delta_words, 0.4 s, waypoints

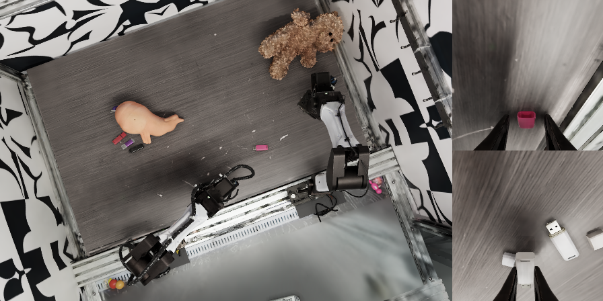R 295 1358 227, -3 100 9, 82 8 -57, 17. L -64 1376 -103, -1 100 0, 55 0 -84, 41. Camera 1389, 0 100 5, 100 0 0

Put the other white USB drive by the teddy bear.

R right 8 down 16 near 23 tipnear 6 tipright 1 close 8 L open 1
